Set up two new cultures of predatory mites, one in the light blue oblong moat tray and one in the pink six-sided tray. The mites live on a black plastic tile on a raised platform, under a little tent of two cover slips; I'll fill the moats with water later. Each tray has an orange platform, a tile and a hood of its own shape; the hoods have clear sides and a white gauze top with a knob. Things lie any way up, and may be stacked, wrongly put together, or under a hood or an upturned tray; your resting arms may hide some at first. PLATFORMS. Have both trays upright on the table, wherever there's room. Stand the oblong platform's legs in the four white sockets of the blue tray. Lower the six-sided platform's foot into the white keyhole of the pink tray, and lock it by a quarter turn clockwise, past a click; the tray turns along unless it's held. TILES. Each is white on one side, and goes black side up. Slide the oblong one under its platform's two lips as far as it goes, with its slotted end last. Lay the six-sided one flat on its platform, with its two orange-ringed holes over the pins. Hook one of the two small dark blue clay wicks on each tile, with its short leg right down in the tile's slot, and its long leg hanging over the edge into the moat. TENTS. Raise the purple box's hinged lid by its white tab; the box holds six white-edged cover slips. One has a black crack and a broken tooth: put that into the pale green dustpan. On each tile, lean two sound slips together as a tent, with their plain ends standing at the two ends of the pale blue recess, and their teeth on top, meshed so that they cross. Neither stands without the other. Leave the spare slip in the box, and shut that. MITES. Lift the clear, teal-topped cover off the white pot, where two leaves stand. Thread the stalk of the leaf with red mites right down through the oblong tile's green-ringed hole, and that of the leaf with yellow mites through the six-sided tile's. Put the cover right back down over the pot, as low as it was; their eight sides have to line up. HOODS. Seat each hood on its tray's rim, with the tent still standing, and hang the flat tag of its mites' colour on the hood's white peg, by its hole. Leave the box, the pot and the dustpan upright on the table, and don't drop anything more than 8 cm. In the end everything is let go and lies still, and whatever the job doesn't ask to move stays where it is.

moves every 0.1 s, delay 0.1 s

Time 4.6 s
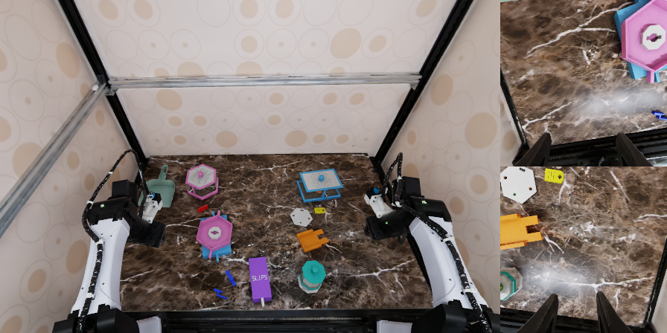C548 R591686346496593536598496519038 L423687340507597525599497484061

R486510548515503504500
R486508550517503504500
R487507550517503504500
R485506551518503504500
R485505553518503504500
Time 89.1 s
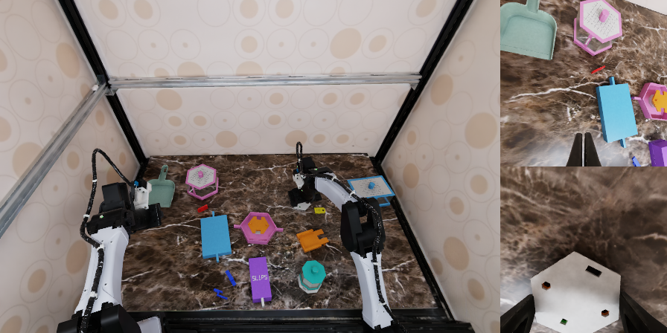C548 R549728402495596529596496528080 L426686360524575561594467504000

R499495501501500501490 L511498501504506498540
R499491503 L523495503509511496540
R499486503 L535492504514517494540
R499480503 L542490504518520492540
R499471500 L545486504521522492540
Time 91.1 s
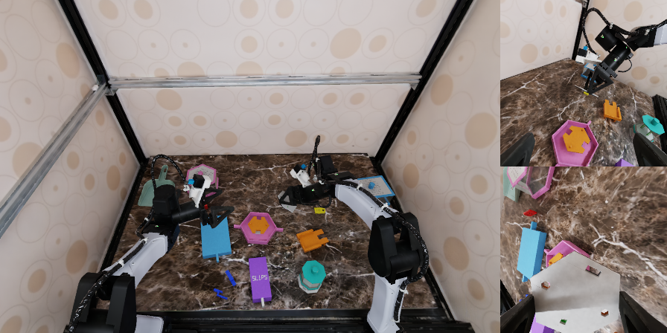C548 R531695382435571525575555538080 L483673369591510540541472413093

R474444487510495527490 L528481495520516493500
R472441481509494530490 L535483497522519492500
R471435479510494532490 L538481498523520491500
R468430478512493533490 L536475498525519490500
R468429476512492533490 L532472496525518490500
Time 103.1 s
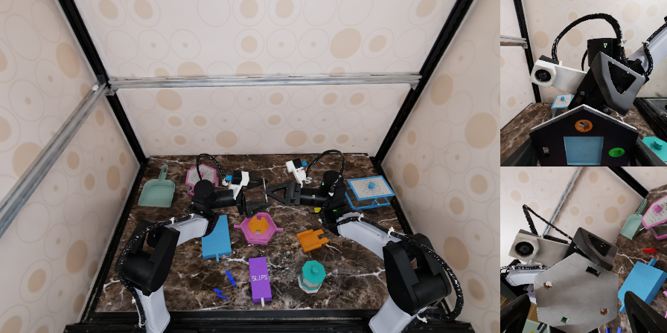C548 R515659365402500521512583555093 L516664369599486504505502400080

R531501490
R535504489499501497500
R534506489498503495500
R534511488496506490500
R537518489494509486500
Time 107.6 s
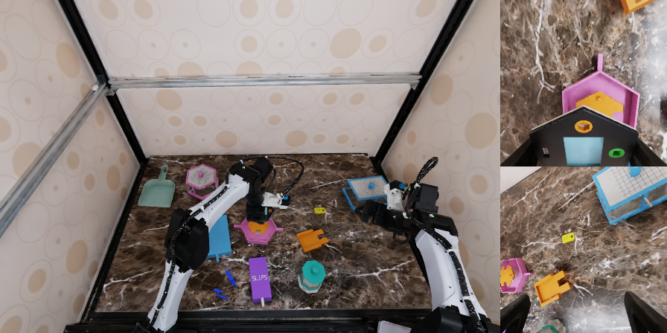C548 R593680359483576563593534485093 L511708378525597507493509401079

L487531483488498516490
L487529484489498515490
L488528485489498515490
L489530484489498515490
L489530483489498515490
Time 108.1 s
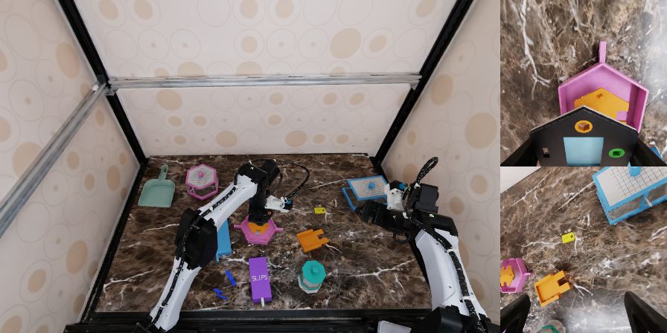C548 R593680359483576563593534485093 L510712379512599507492508401079

L488528482489498512490
L488524482489497510490
L489520483489497507490
L490520483489498506490
L491520484490498506490
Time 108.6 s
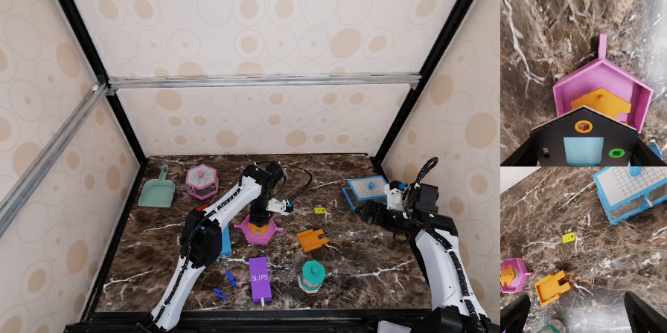C548 R592680359482576563593534485093 L509714378505600507492507401079

L491521484490498506490
L492519485490498505490
L494514488492499504490
L497507491495499502490
L499501495
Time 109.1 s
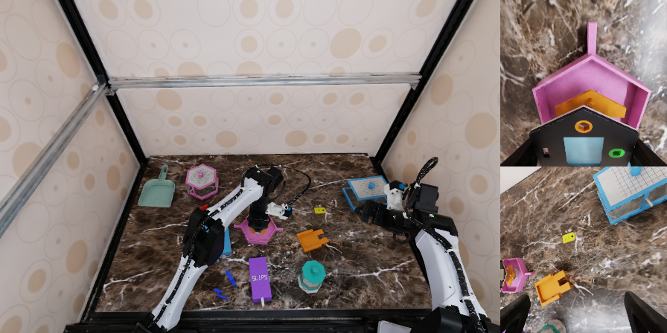C548 R592680359482576563593534485093 L507719375500600500494500400079

L501498498
L501498499
L501498499
L501498500
L500498500
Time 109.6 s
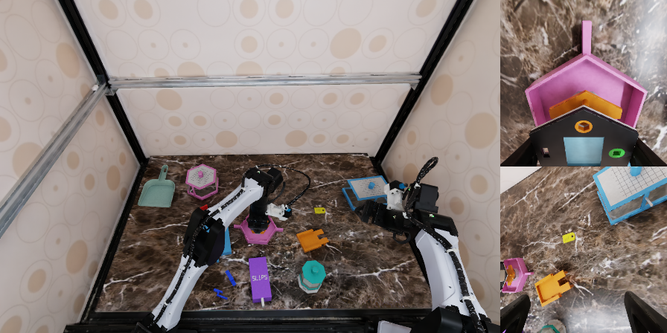C548 R592680359482576563593534485093 L506719375500600498495498400079

L500498500
hold
L500498500
L500497501
L501497501
L501497501
L501497501
L501500501
L500503501
L500504502
L501505502
L502504504
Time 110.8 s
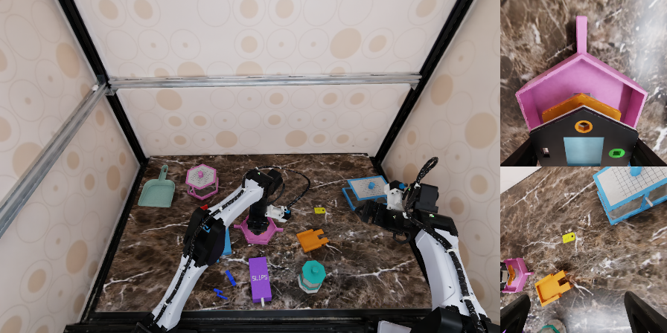C548 R592680359482576563593534485093 L506721374499600497495497400079

L501505504
L501502503
L501500504
L501498503
L501498503
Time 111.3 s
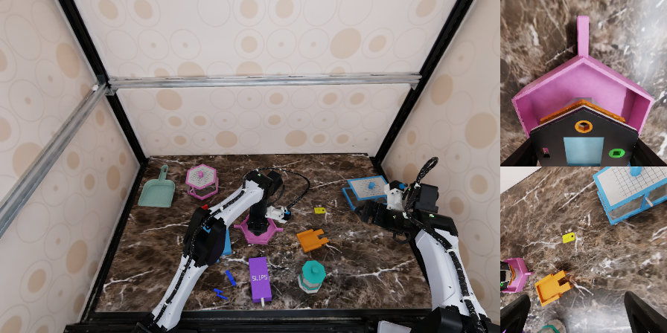C548 R592680359482576563593534485093 L506723374499600497495497400079

L501498503
L501497502
L500498502
L500498502
L500497501
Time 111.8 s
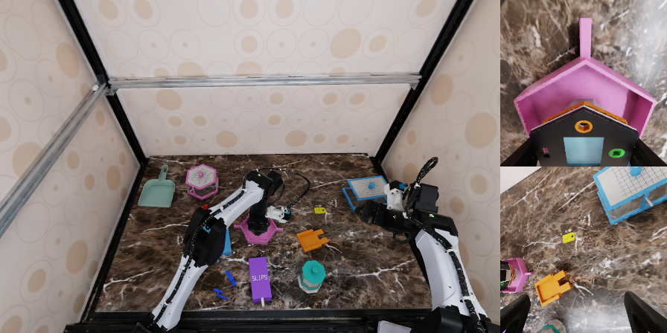C548 R592680359482576563593534485093 L506724374499600497495497400079

L500496501
L500496501
L499498501
hold
hold
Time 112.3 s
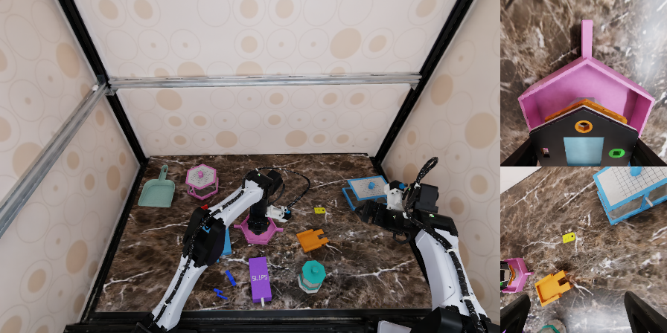C548 R592680359482576563593534485093 L507723375500600498495498400079

hold
L500501499
L501500498
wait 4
L501501499
L500504499499500500490
L500507499
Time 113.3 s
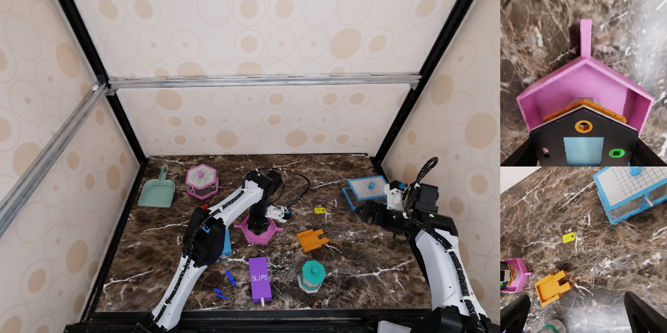C548 R592680359482576563593534485093 L506723374500600498495498400079

L500508500498500501490
L500508501499499500490
L500507502500499499490
L500507502
L500506501
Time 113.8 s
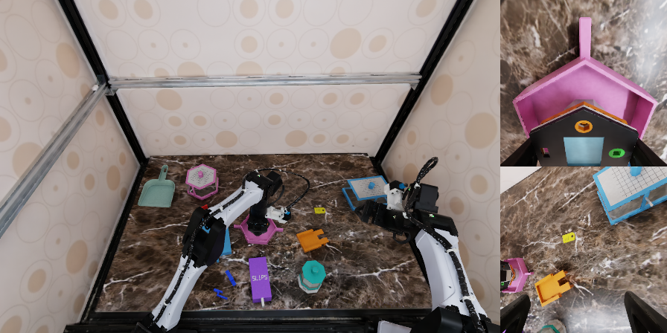C548 R592680359482576563593534485093 L506724374500600498495498400079

L501502502
L500501501
hold
hold
hold
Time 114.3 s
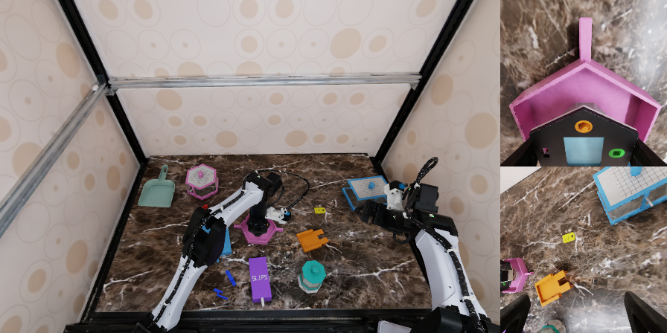C548 R592680359482576563593534485093 L507725374500600498495498400079

hold
L500501500499500499514
L500501500499500499513
L500501500499500500512
hold
hold
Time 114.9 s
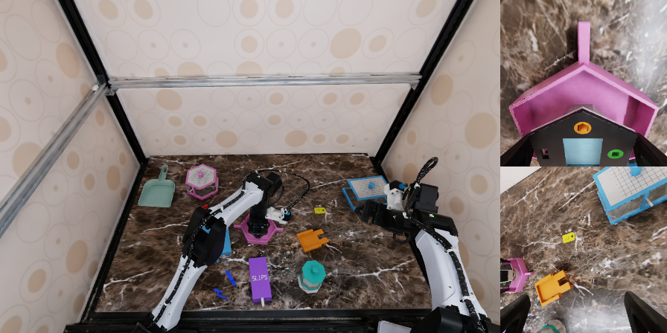C548 R592680359482576563593534485093 L507725374501600497495497400091

hold
hold
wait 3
L500503500
L499503500
L499503500
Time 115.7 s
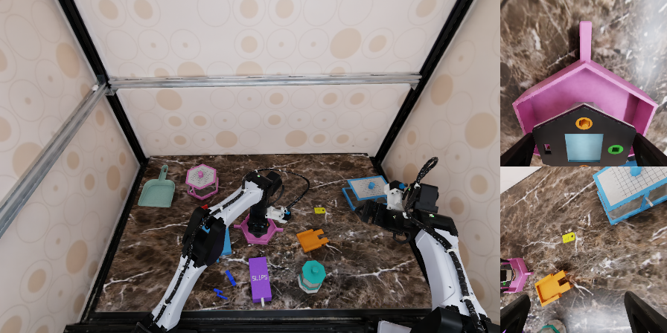C548 R592680359482576563593534485093 L507724374501600497495498400091

L499504500
L499504500
L500504500
L500504500
L499504500
L500503500
L500503500
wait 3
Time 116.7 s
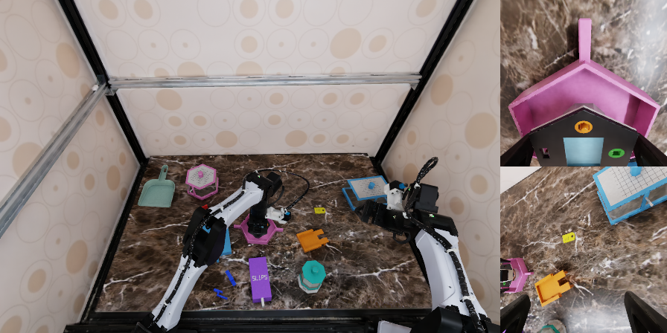C548 R592680359482576563593534485093 L507725374500600497495497400091

hold
L502496502501500499500
L503493503502500498500
L502489503
L501486502
L500475500501500499500
L498466497499500500500
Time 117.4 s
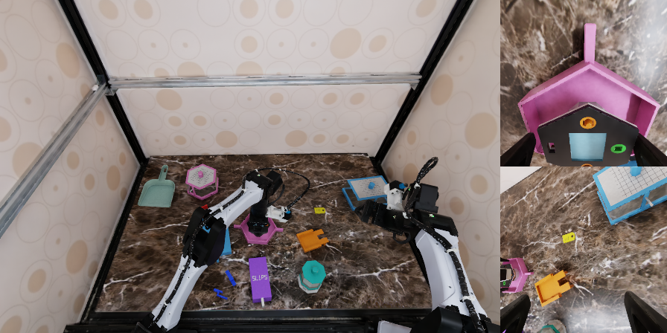C548 R592680359482576563593534485093 L508722376502600499495499400091

L495470494498497501500
L492481491497495502500
L487494487495489503500
L485497488496483502500
L483495489497478501500
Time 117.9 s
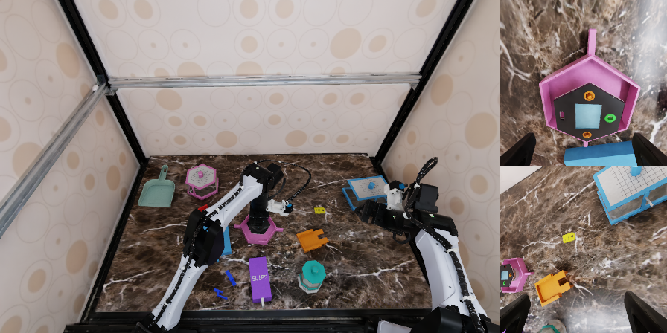C548 R592680359482576563593534485093 L507715375502600498499498400091

L482489490500474500500
L484479493504472497500
L485475494506470496500
L486477494506470496460
L486482494505470497460
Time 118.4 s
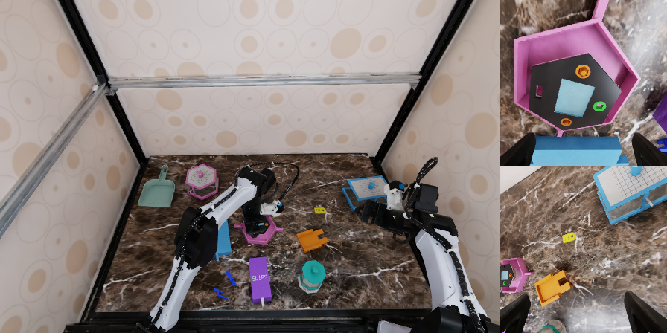C548 R592680359482576563593534485093 L498717369499600494529495404082

L486487492504470497460
L485489490504469498474
L484488489504469497484
L485487489505469497500
L484488489505469497500
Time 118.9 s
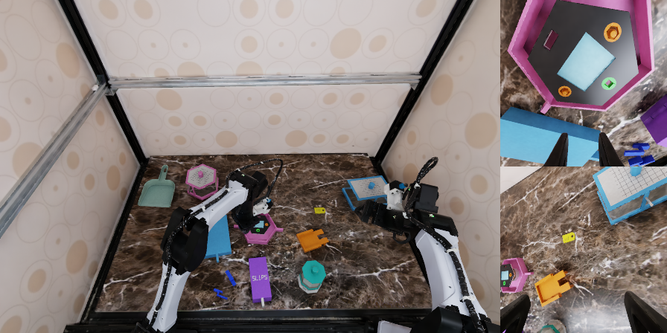C548 R592680359482576563593534485093 L491716364499600495560496420027

L484489489505469497500
L484492487504470497500
L484493486504470497500
L484494485504470497500
L484495485504469497500
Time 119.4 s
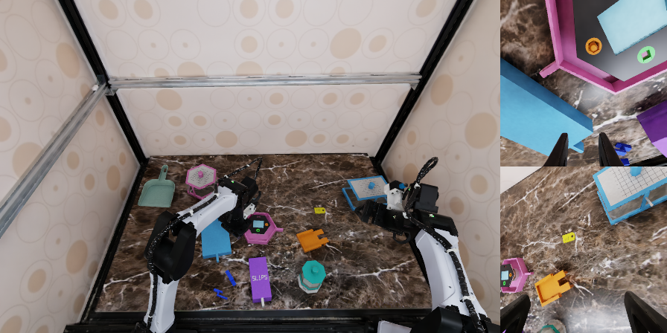C548 R592680359482576563593534485093 L483717357500600496586498448027

L484496484504469497500
L484497484504469498500
L484499482504470498500
L484500482504470497500
L489498488503477497500
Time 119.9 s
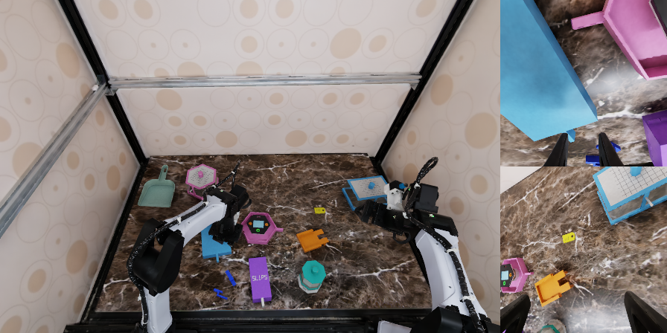C548 R592680359482576563593534485093 L476719349500600498597499477027

L491498490503479497500
L492499490503481497500
L490501486502482498500
L492498489502485498500
L495497492503487498500
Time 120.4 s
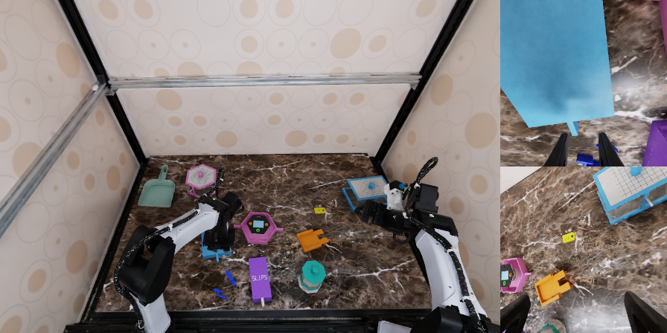C548 R592680359482576563593534485093 L472720344500600499600500500027

L495497493503489498500
L494498491502489498500
L494498491502489498500
L494499491502490498500
L494499491502490498500
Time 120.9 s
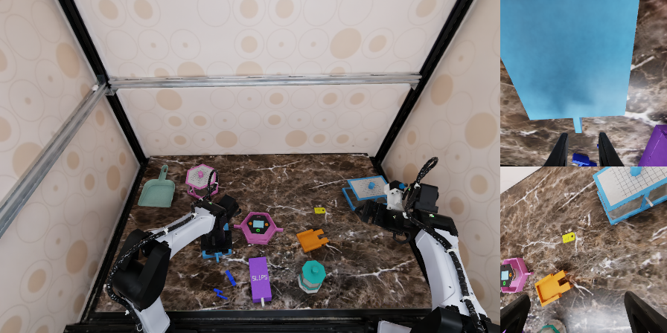C548 R592680359482576563593534485093 L470721341501600500599499513027

L496498494502493498500
L498496496502495498500
L499496497502497498500
L499496497501497498500
L499496496
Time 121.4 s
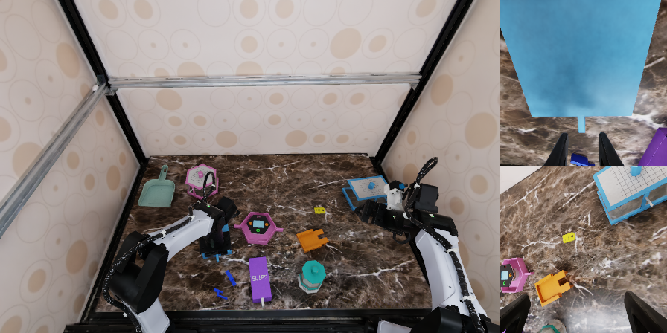C548 R592680359482576563593534485093 L469722340501600500598499518027

L499496496
L499496497
L499498498
hold
L499501498
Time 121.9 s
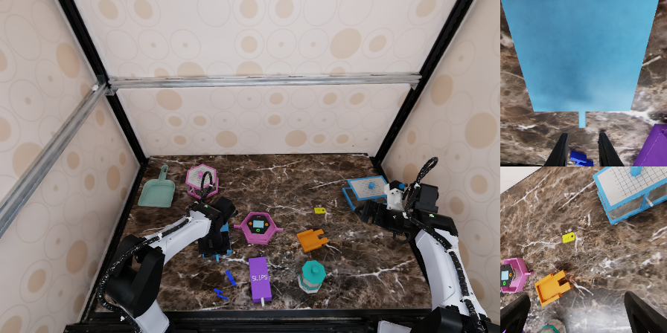C548 R592680359482576563593534485093 L469721340503600502598497520027

hold
hold
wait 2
L500506500
L500512500
L500511501
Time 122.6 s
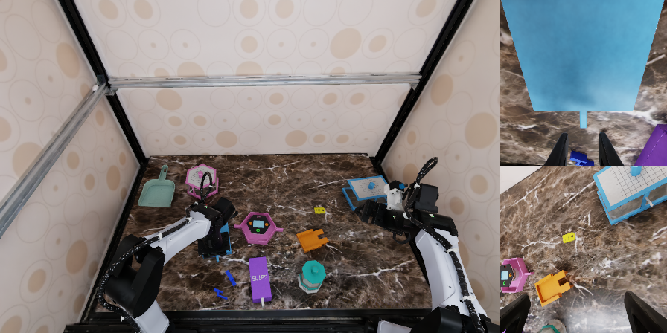C548 R592680359482576563593534485093 L468722339503600501598497520027

L501512502
L502512504
L501514502
L501513502
L501514502
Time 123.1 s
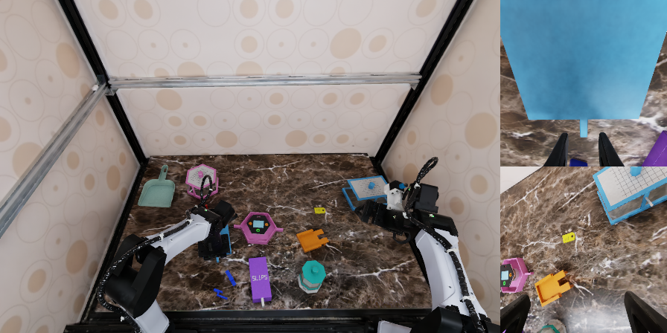C548 R592680359482576563593534485093 L469724339504600502598496520027

L501515501
L500517501
L500516500
L500513501
L501510501
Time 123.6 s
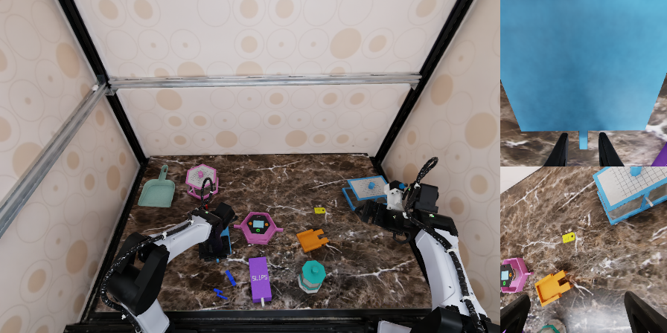C548 R592680359482576563593534485093 L469727339504600503598496520027

L500508501
L500508500
L500508499
L500508499
L500507499
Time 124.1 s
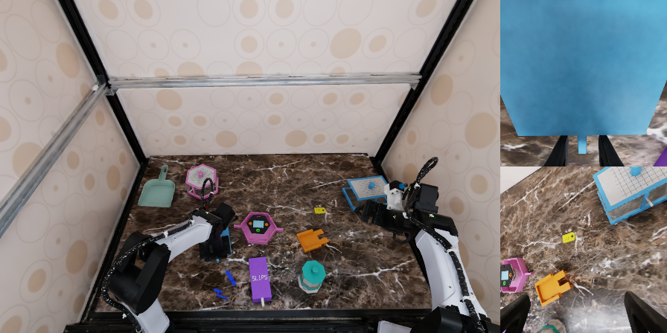C548 R592680359482576563593534485093 L469729340503600502598496520027

L500503500
hold
hold
hold
L500500500501501501474
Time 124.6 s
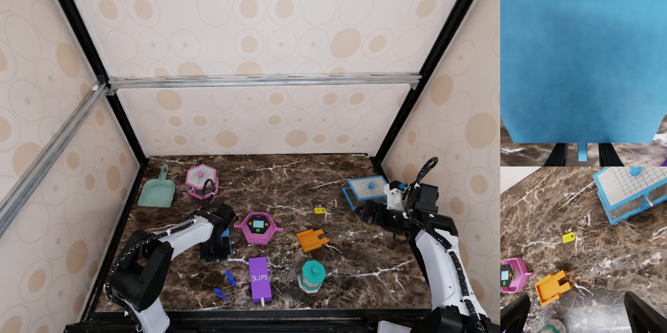C548 R592680359482576563593534485093 L469729339503600501598497520027

L500500500501501501474
L500500500500501501491
L499500500500500500494
L499500500500500500494
L500500500500500500494
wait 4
L501496502501500500494
L502492505502500500494
L502486505
L502481504
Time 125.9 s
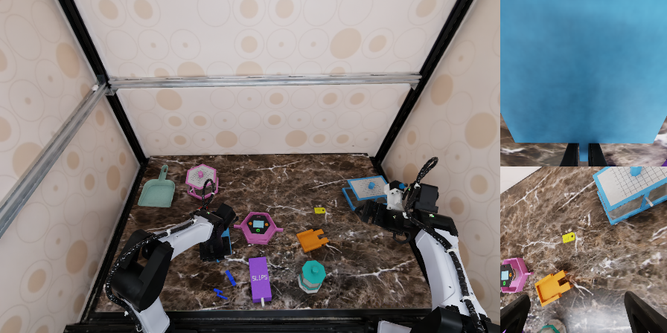C548 R592680359482576563593534485093 L468729339502600501598497520008

L501466502501500500494
L499453500
L499457501
L499468500
L499482499
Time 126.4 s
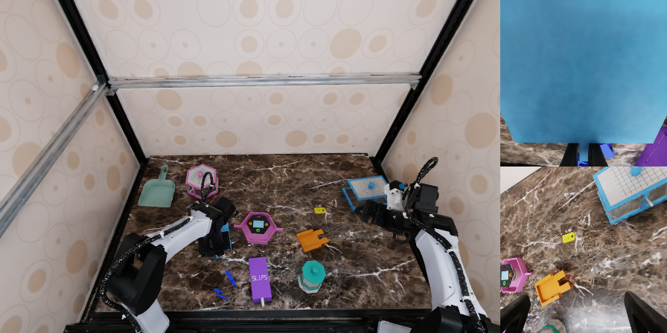C548 R592680359482576563593534485093 L469721340502600501598498520008

L499488499
L500488502
L501488504
L502489505503500499494
L502490505503500499494
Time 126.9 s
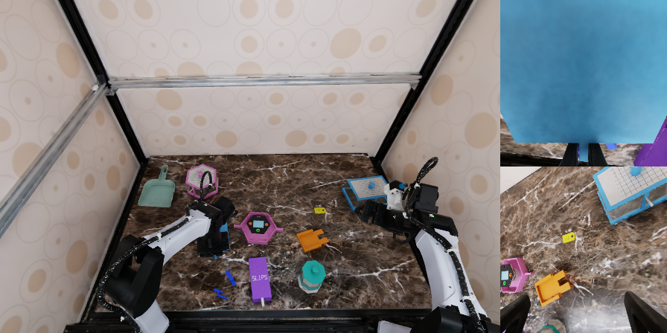C548 R592680359482576563593534485093 L468719338501600499598499520008

L501495503
hold
hold
hold
R487497501499499507460 L509495502505498496494
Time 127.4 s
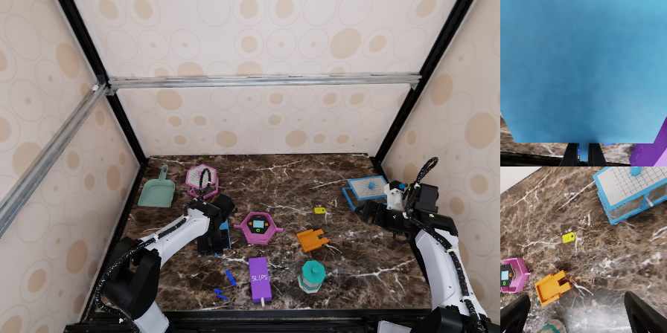C548 R592680359482576563593534485093 L469717339503600501598497520008

R473493503498497513460 L518490504510496491494
R460489504497495520460 L527484505514493486494
R451485505497493524469 L533483505516491482494
R462487502498495520478 L527491504511493486494
R461487502497496521493 L529491506510493484494
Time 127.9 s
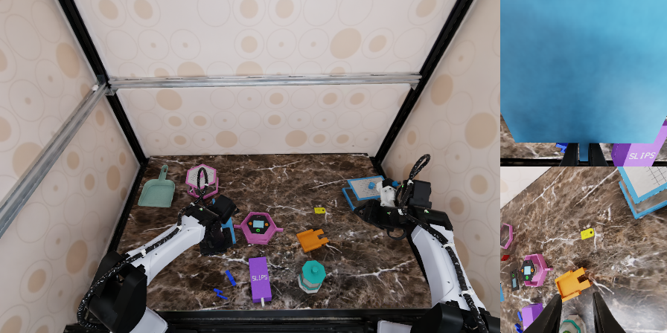C548 R582677360466572560586550488024 L476710340515597517595482524008

R458485502497495522500 L532489508511492482494
R464487503498495519500 L527491506509494484494
R462483505499495520500 L531486507511494481494
R459480507499495522500 L535483510512494479494
R465482506500495519500 L530487509510495482494
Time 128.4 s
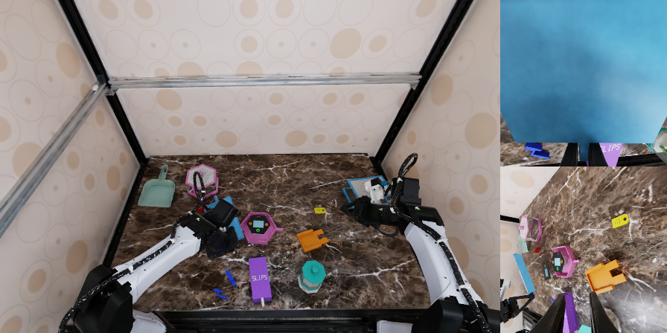C548 R571674361448565555573568488024 L484706340529591529589463529008

R462482506500495520500 L533483510511496480494
R460481506499495522500 L536480512512496477494
R465485505500495519500 L531483509510497480494
R462487504498495521500 L535479511511498478494
R460487504498495523500 L538475512512498475494
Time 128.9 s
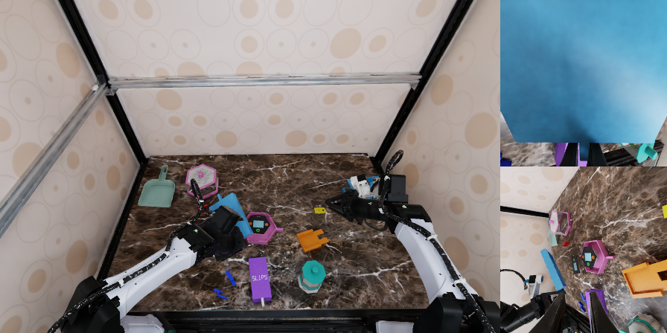C548 R560669363434554553558581491024 L492702341542583538579446530008

R465488503499495519500 L533479511510499479494
R463484504499494520500 L536475511511500476494
R461480506499494522500 L539470512512500473494
R467484505500495518500 L533474510511501477494
R465484504500494519500 L537469509511502474494
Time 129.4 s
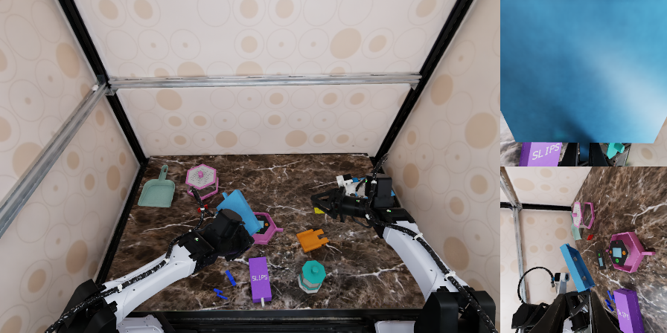C548 R548666365421538547538592490024 L502699342556570545565430528008

R465481505500495521500 L540464511513502471494
R471483503501495517500 L545462510513503467494
R482486502502497511500 L547460509513504465494
R493486502504499506500 L548459510513506464494
R497490500504499504500 L547460510513507464494
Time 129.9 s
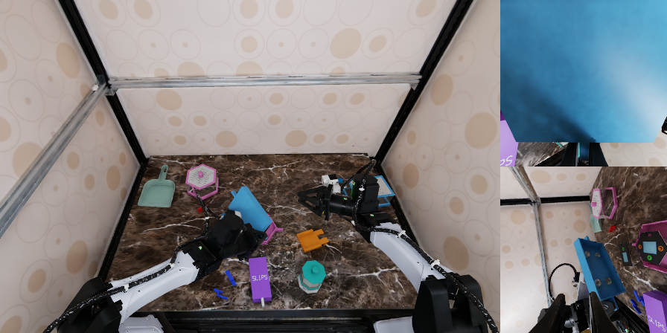C548 R539663367413525543522597488024 L514693344572549550543413524008

R497494499503499502500 L546460508513508464494
R497496498503499502500 L544458505513509464494
R497498498 L534459502513508470494
R498499498 L529460500513509472494
R498498498 L526462499513509473494
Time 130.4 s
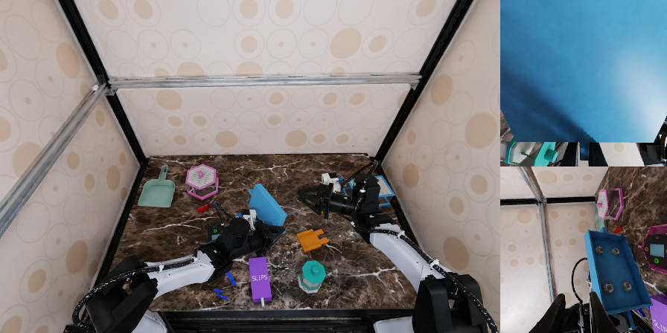C548 R539662367413521544519598491024 L528689347584524548516403520008

R499498499 L525467498512509475494
L521470496511508479494
L517468494511508480494
L515466494512507480494
L515469495512507481494
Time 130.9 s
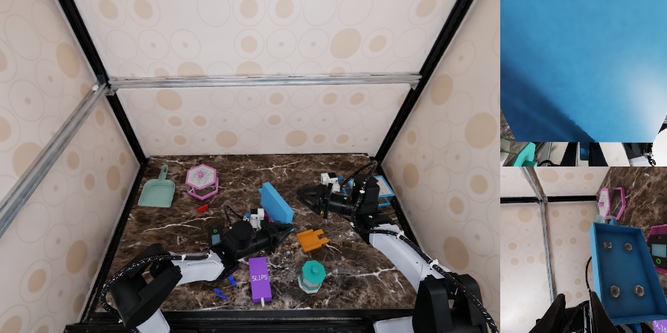C548 R539662367412521544519598492024 L535686348589507544499402518008

L515471495512507482494
L515470495512508482494
L514466495512507482494
L511466494512506484494
L507467492512505486494
